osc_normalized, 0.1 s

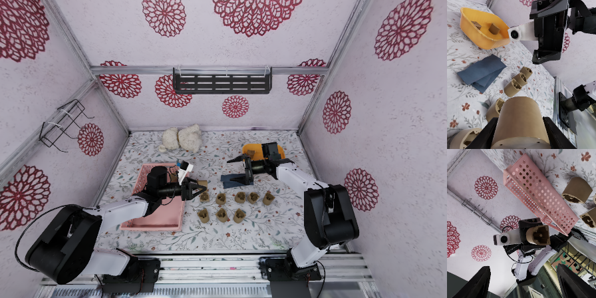R 336 -80 188, 3 97 -26, -72 -16 -68, 71. L 282 49 148, 22 -94 -26, -70 -33 63, 45. Camera -52 -41 799, 64 -1 -77, -1 -100 0

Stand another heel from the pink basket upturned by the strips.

[-0.020, 0.023, 0.000, -0.003, -0.016, 0.008, -0.64, 0.009, -0.047, 0.011, -0.059, 0.016, 0.009, 0.31]
